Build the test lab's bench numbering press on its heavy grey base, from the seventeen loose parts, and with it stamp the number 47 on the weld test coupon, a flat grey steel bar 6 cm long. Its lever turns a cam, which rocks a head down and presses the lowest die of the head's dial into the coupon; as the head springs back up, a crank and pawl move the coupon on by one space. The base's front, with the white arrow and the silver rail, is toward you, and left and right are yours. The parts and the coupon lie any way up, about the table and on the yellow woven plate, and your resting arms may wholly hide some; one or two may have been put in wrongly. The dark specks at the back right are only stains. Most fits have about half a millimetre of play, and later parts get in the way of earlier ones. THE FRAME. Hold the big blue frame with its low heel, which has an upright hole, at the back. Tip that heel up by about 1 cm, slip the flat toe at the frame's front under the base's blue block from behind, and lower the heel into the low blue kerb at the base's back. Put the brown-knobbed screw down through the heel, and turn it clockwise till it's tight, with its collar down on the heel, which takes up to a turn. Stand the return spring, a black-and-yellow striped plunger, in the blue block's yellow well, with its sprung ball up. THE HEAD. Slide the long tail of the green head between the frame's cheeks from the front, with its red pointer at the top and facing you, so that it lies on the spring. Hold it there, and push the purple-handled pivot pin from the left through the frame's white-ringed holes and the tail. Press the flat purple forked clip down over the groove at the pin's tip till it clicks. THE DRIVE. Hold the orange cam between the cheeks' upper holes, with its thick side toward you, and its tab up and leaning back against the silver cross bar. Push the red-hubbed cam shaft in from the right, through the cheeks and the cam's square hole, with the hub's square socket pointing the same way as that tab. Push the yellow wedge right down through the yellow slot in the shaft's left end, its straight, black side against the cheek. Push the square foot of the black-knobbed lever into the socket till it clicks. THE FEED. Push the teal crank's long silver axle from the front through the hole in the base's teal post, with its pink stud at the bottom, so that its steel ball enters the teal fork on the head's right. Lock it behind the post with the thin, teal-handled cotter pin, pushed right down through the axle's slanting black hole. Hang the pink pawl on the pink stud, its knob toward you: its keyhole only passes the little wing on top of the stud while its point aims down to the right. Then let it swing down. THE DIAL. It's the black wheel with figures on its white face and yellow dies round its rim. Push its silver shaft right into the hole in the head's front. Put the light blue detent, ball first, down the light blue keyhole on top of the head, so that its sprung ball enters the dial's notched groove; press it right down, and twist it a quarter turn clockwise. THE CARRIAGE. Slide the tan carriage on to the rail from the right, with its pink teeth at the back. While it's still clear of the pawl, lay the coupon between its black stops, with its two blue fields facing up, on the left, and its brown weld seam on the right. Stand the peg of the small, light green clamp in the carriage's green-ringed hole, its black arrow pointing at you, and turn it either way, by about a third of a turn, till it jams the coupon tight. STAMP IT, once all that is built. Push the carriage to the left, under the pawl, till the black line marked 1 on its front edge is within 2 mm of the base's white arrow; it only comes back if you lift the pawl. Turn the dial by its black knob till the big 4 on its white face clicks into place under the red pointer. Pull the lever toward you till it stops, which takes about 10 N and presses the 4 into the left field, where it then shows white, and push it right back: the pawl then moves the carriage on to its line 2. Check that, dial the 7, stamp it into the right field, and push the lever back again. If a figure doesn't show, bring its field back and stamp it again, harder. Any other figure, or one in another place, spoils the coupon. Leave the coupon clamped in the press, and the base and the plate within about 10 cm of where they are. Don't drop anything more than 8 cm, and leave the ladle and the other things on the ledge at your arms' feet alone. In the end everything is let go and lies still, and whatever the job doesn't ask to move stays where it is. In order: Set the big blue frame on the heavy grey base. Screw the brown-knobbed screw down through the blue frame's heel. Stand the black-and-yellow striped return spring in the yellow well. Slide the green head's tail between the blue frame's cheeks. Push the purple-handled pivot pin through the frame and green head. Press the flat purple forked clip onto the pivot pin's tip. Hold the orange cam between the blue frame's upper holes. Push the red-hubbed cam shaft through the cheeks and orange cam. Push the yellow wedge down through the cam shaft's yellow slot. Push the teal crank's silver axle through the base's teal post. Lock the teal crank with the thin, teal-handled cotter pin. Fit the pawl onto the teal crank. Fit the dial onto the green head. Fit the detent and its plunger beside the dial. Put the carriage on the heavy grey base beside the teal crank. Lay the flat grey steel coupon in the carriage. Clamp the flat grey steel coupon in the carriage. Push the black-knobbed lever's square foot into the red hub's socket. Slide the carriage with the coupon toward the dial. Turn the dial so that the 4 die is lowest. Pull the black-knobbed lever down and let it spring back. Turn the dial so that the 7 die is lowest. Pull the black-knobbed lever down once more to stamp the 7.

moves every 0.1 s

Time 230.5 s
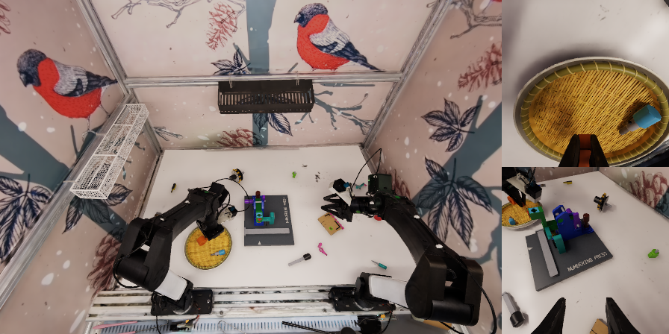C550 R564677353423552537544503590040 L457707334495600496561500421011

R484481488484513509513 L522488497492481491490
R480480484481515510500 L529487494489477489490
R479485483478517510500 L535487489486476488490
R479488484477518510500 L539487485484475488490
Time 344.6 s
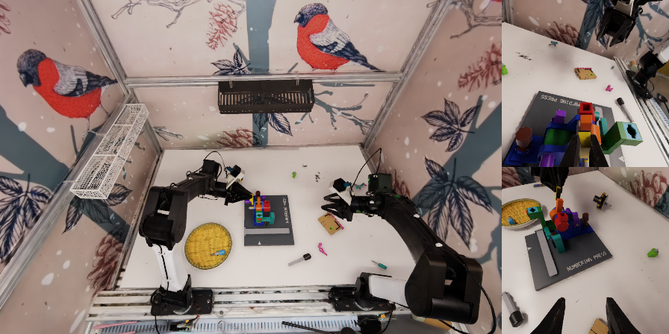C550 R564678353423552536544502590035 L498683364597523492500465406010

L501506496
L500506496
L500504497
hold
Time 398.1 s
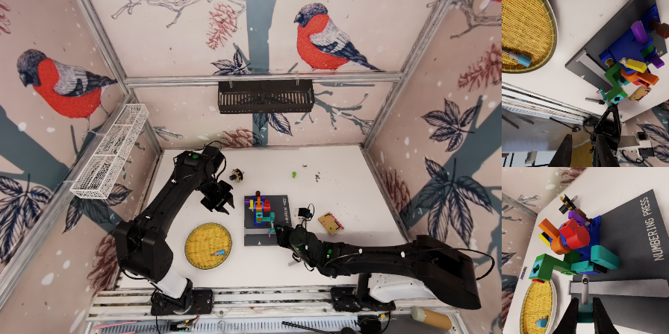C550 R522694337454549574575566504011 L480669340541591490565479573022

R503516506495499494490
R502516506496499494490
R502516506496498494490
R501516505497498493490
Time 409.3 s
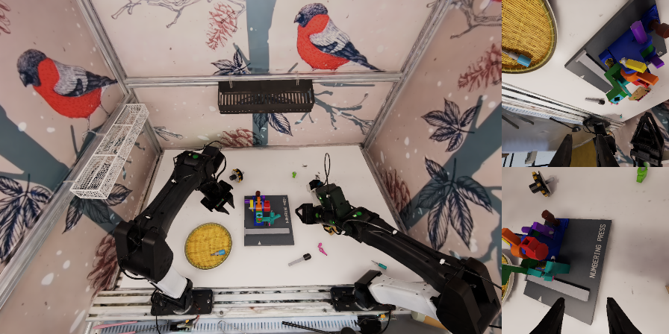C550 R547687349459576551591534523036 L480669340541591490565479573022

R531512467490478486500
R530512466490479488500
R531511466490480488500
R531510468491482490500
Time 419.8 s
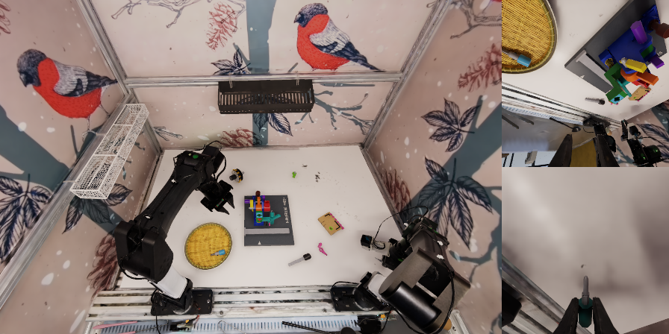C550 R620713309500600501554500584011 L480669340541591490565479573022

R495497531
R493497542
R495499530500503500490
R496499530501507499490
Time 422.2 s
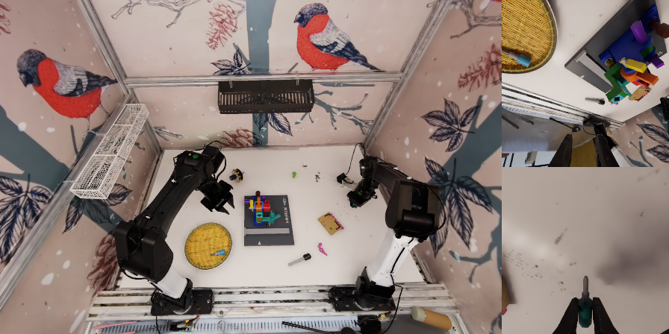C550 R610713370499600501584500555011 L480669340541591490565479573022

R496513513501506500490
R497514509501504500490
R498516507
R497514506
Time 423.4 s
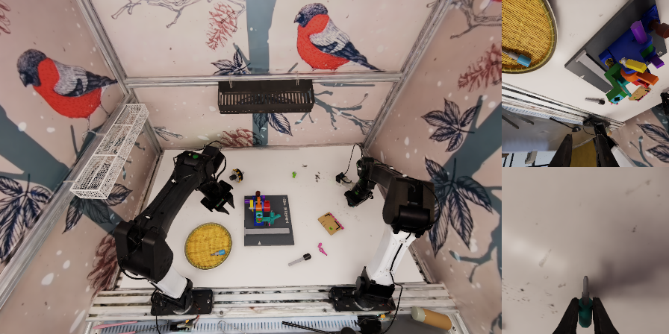C550 R610718373500600503586499551011 L480669340541591490565479573022

R496513498
R496512498
R496511498
R497506499
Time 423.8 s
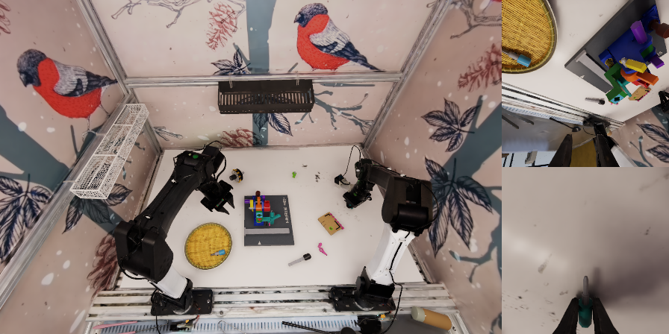C550 R609720373500600502586500551011 L480669340541591490565479573022

R499502500
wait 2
R500500500
hold
R500500500500500500526
R500500500500500500526
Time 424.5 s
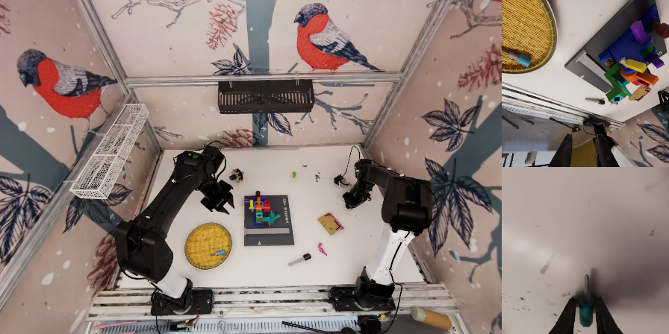C550 R609721373499600501586500551025 L480669340541591490565479573022

R501500501500500499520
R503500501
R502500499
R502500499
R502493499
R502485499
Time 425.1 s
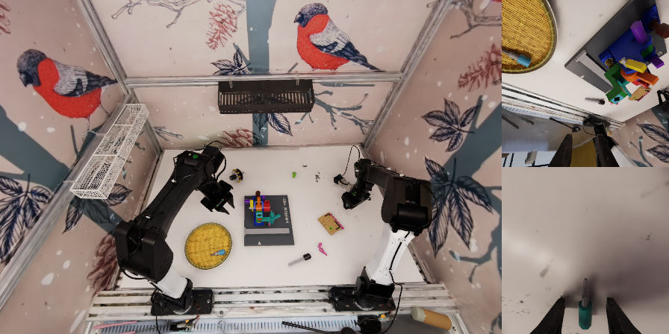C550 R609721373499600502586500551036 L480669340541591490565479573022

R503478499
R503471500
R501469508508500502500
R498470514515500506500
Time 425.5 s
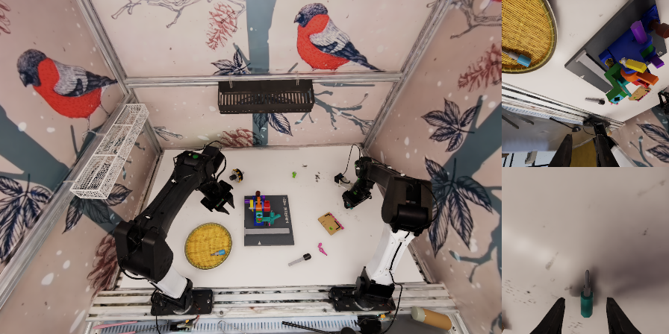C550 R609718373498600502586501551036 L480669340541591490565479573022

R498472515521500510500
R499476514524500512500
R502481511525498513500
R502483511527497513500
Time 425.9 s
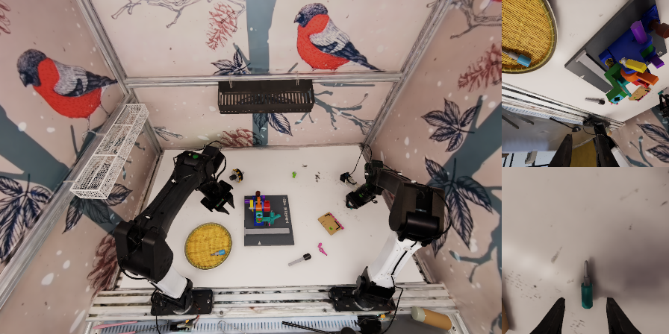C550 R609716372487598517588503547036 L480669340541591490565479573022

R504483509529496512500
R505482507530496512500
R507481504531496511500
R507481504531495510500
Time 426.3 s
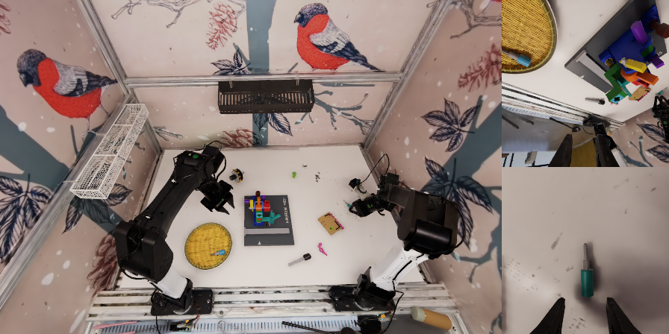C550 R611717368477592533589506546036 L480669340541591490565479573022

R504480508526494507500
R502478509524494505500
R502478509522494503500
R501480504520495503500
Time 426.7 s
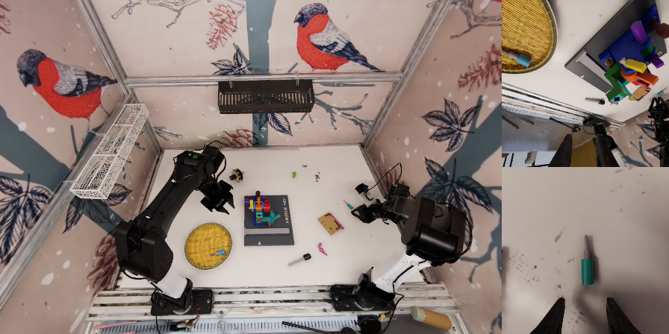C550 R613717365469582547588506547036 L480669340541591490565479573022

R503481505517496502500
R502481506516495502500
R501481505516495501500
R502482502515496501500
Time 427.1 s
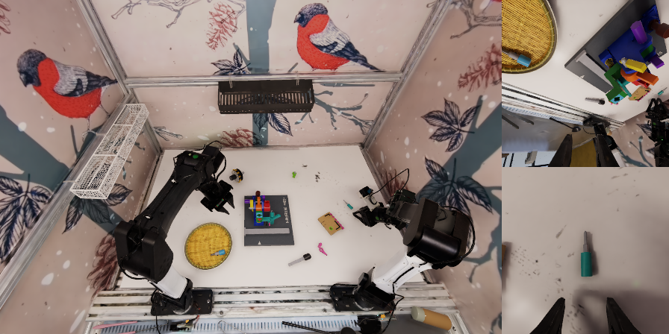C550 R614717364466578553588506547036 L480669340541591490565479573022

R501482501514496501500
R501481505513496500500
R500481507511496499500
R499482508510496499500
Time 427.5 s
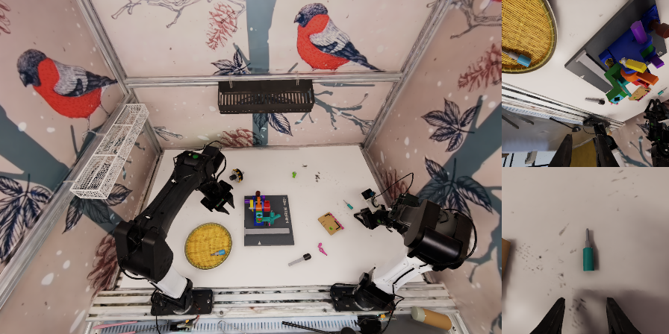C550 R614717362465575556588506548036 L480669340541591490565479573022

R500483508509497499500
R500484507509497499500
R500484507508497499500
R500487506507498499500
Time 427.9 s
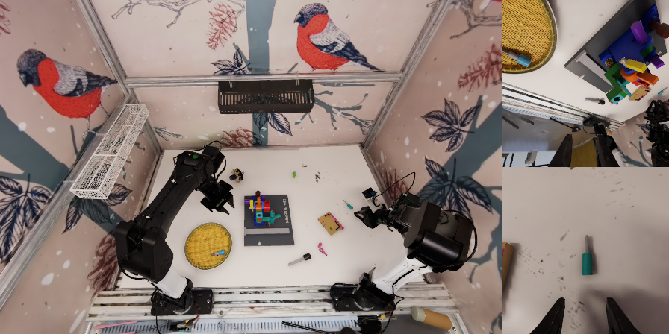C550 R614714363464572559587503549036 L480669340541591490565479573022

R500491504505498499500
R500496502
hold
hold
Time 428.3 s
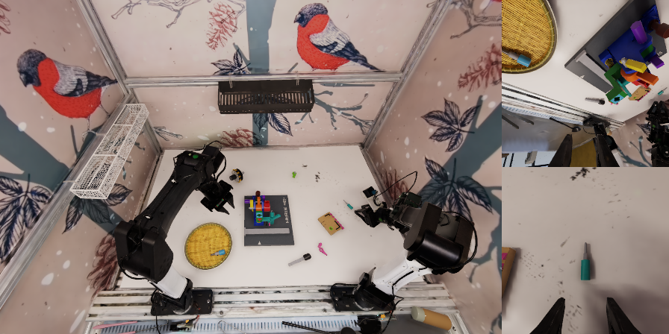C550 R614713364463570561586501551036 L480669340541591490565479573022

hold
hold
R499505504
R497508508
R495513511500501500500
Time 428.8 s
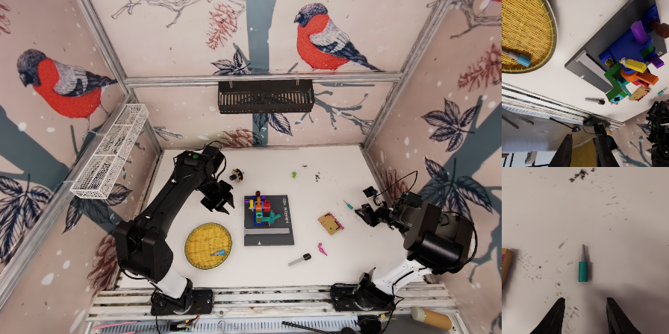C550 R614712366464569563586498551036 L480669340541591490565479573022

R493518511
R493520510497502502500
R496518509497503502500
R499514507498503501500
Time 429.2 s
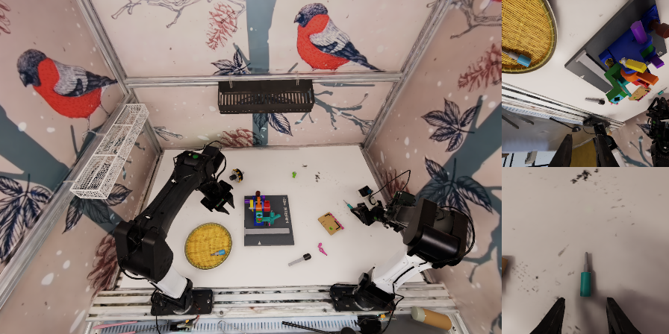C550 R612715368463568563585499552036 L480669340541591490565479573022

R500513506497503500500
R499514505497503500500
R498515505496503500500
R498517505496503500500
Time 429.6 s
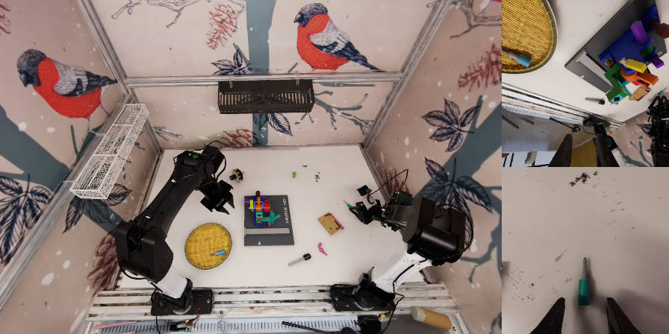C550 R611716370462567564585499552036 L480669340541591490565479573022

R498518505496503500500
R500517504496503500500
R501515502495503499500
R502512501496503499500
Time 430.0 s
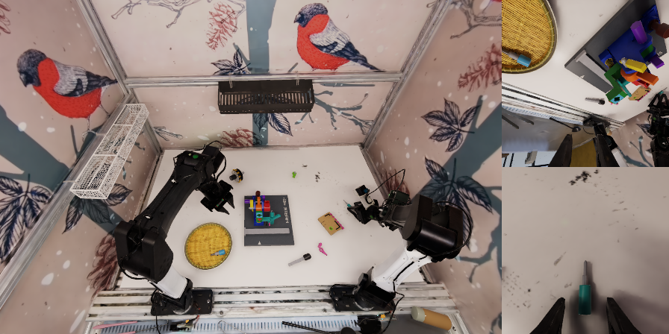C550 R610718371462567564585499552036 L480669340541591490565479573022

R502511500496503499500
R502511500496503499500
R502511500495503499500
R502510499496503500500
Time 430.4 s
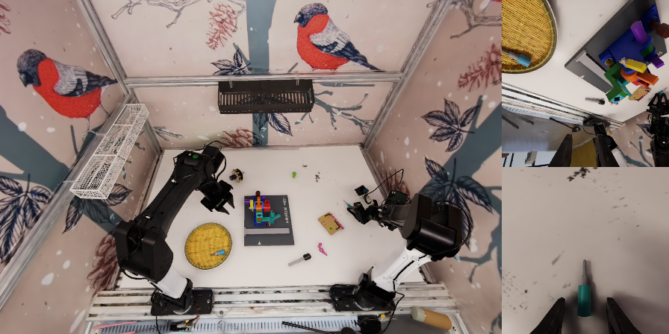C550 R610719371463568563586500551036 L480669340541591490565479573022

R502506500497502500500
R502503500
R502503500
R502503499
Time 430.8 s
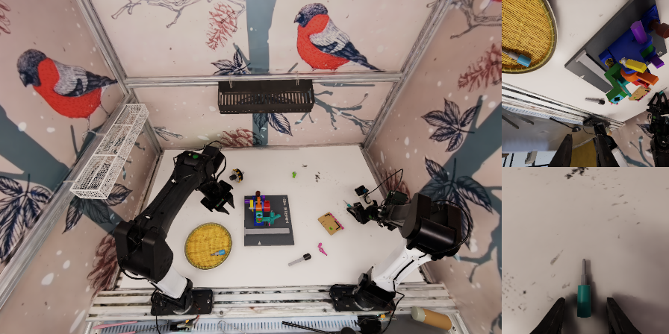C550 R610720372463569563587501550036 L480669340541591490565479573022

R502503500
R501503499499500499465
R501503499499500499465
R502503499499500499485
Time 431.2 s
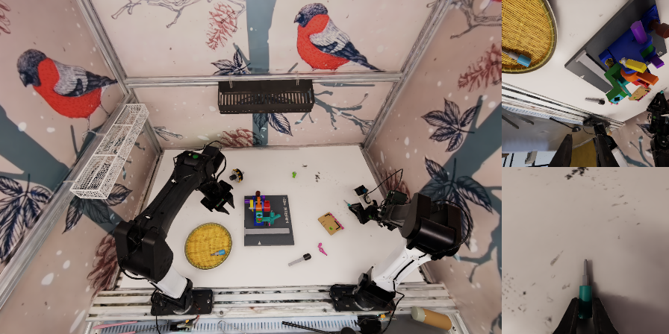C550 R610720372463568563587501550011 L480669340541591490565479573022

R502503499499500499490
R502503499499500499490
R502503499499500499490
R502494499
R502486499
R502479498
R502472498
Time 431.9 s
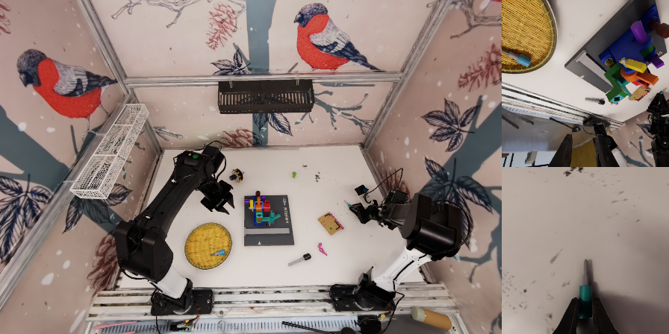C550 R610719371464571561587502549011 L480669340541591490565479573022

R501473499
R500476502503499499490
R499482503503498499490
R499484503504498500490
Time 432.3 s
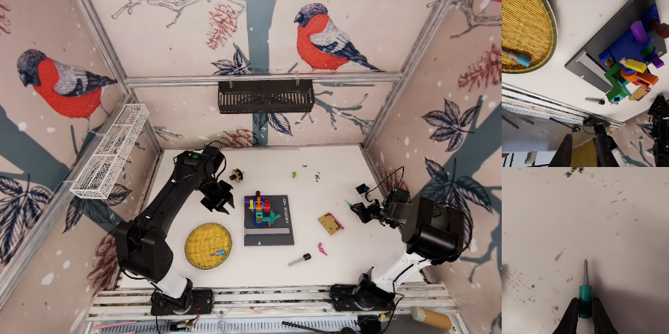C550 R611717370465572560587503548011 L480669340541591490565479573022

R500483505505498499490
R501482506506498499490
R500483506505498500490
R500487504504498500490
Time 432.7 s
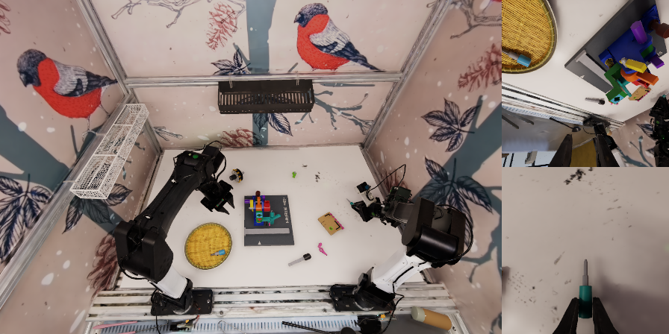C550 R611715371466571561587501549011 L480669340541591490565479573022

R497494502503498501490
R496498499
R497500499
R497501499
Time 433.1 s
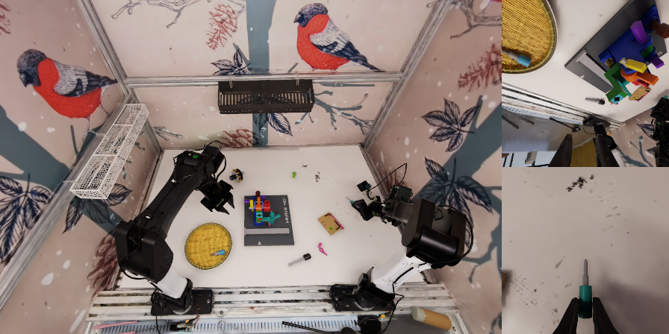C550 R611713372464570562587500550011 L480669340541591490565479573022

R498501499
R499502499
R500502499
R500502498
R500502499
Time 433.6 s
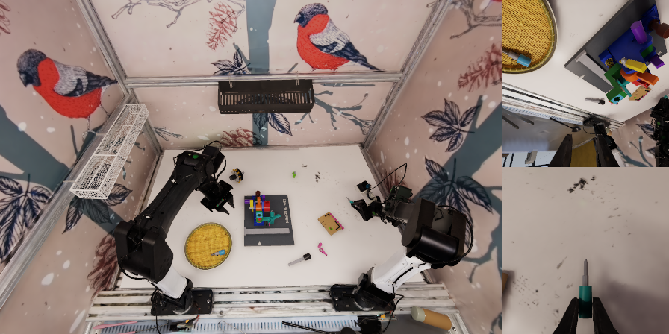C550 R610713371464570562586501550011 L480669340541591490565479573022

hold
hold
hold
hold
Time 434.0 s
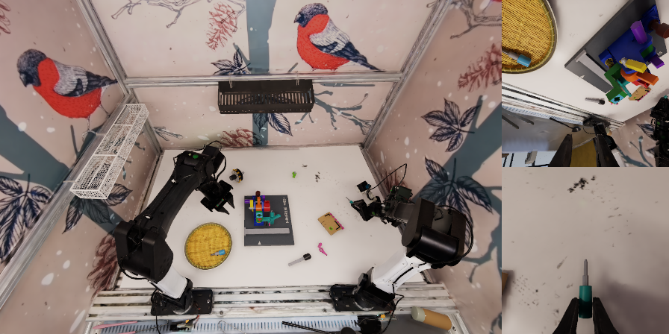C550 R610713371464569562586500550011 L480669340541591490565479573022

hold
R488490494498495495490
R476480489496489490490
R464471485495485485490
R459469482493483482490
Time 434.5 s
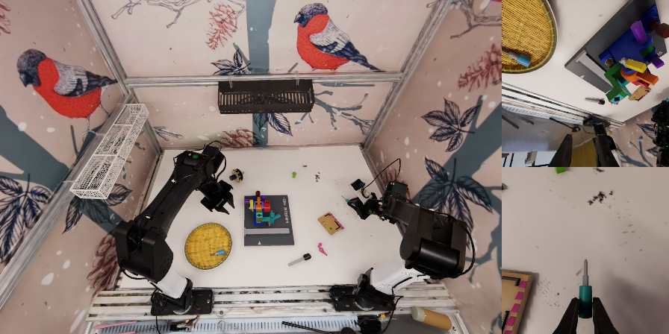C550 R604706370462571560581494558011 L480669340541591490565479573022

R458472482491483481490
R459474483490484480490
R463478485491487481490
R468482486491490482490
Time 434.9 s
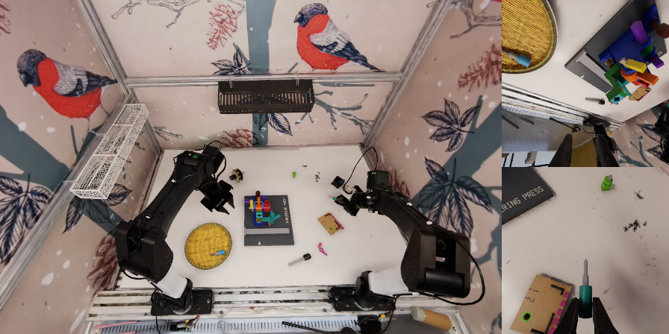C550 R584695366463579548563484576011 L480669340541591490565479573022

R475485488492492483490
R475484490493493483490
R474482492494493483490
R474481493495494484490
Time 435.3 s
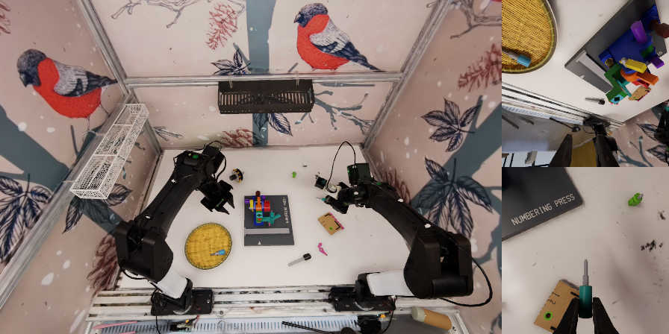C550 R571690364467586539548480585011 L480669340541591490565479573022

R474482495495494484490
R474485495495494483490
R477490495494495483490
R476493495493494482490
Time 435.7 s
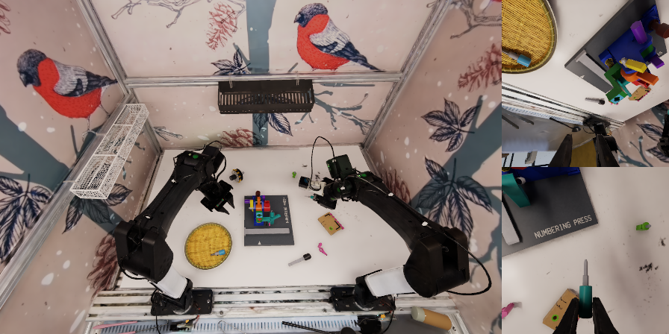C550 R559683363472590534534476591011 L480669340541591490565479573022

R476493495494494481490
R480494497495495483490
R478496496495493482490
R477497496495492480490
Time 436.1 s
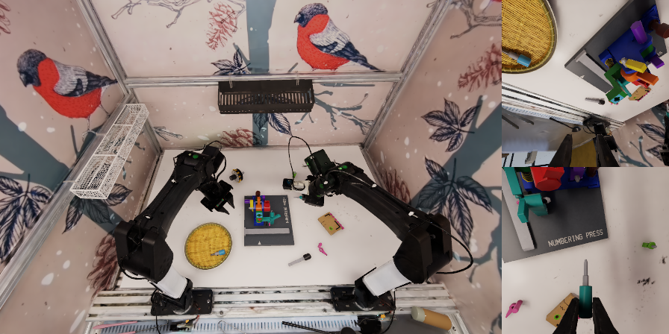C550 R547680362480594528519476595011 L480669340541591490565479573022

R485499498496494482490
R484501495496492481490
R486503494496490479490
R483505496496487477490
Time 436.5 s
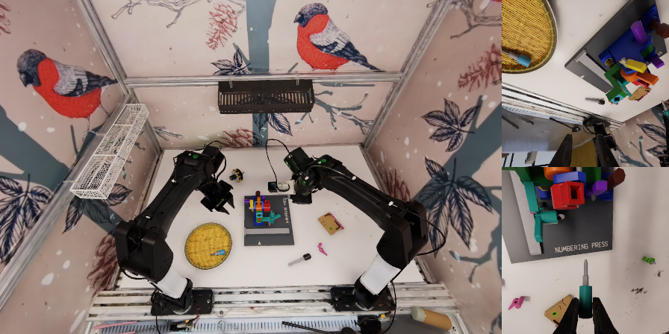C550 R537679361489597523504477597011 L480669340541591490565479573022

R483510494496485477490
R496510494496489480490
R504512495497490481490
R506512496498491483490
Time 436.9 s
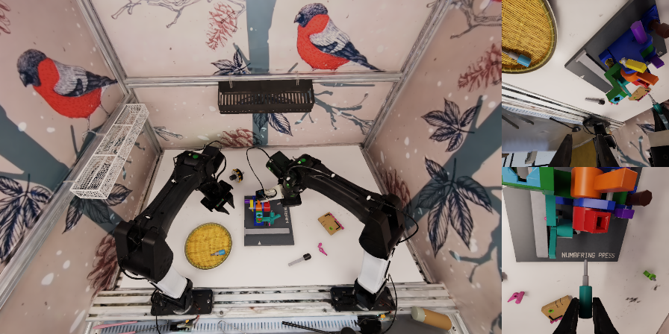C550 R530683359499598518489482598011 L480669340541591490565479573022

R504512498499491483490
R503510499499492486490
R503508500500495489490
R504507502501497491490
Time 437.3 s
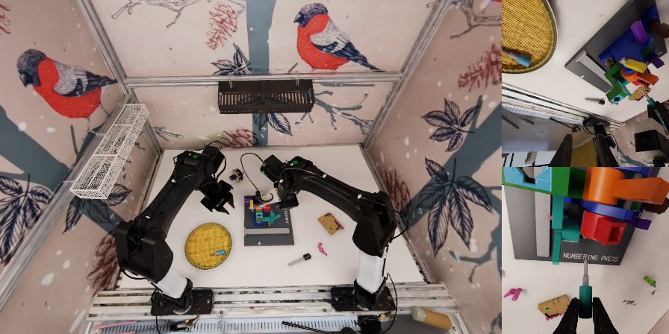C550 R529685358503598517482484597011 L480669340541591490565479573022

R503507502501498492490
R501510502500499492490
R501511502500499492490
R501510502501499493490
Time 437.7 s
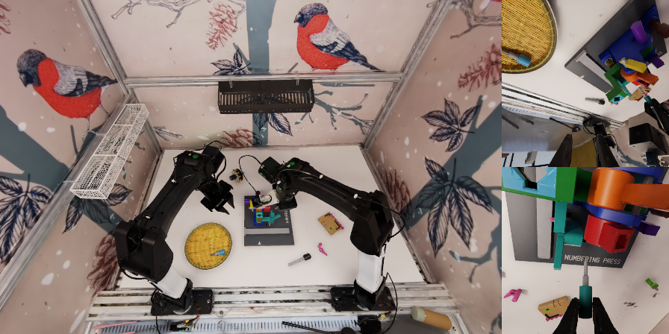C550 R528687358505599516481485597011 L480669340541591490565479573022

R502506503501499494490
R504504503502500494490
R505504503501500493490
R506504502501500493490
R506504502501500493490
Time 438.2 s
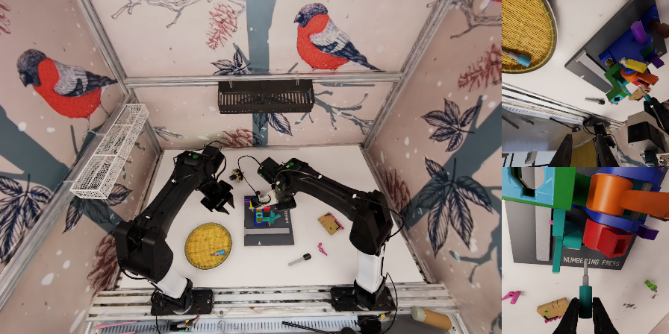C550 R527688358505598517480485597011 L480669340541591490565479573022

R506504502501500493490
R505503502501500494490
R504501501501500496490
R503499500
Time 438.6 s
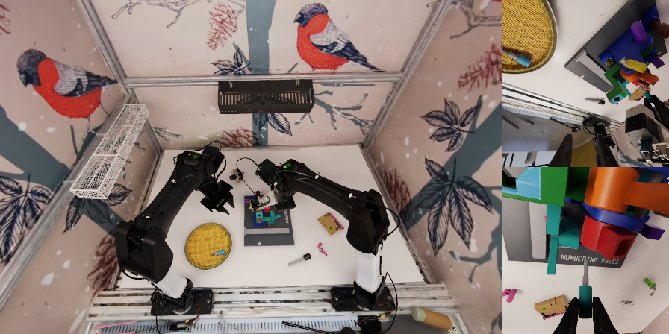C550 R528689359509598518479484596011 L480669340541591490565479573022

R502498499
hold
hold
hold
